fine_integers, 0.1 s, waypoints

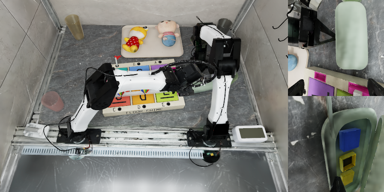R 343 -290 46, -45 -11 -89, -86 -20 46, 0. L 259 -204 129, 57 -43 -70, -82 -18 -55, 88. Camera -197 -1 840, 45 1 -89, 2 -100 1
34346,-28991,4626,21448,-16980,-4078,0,25898,-20443,12880,-20396,19511,-11677,8755

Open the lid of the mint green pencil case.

32876,-29199,3258,21209,-16909,-4373,0,25934,-20525,12501,-20416,19540,-11602,8790
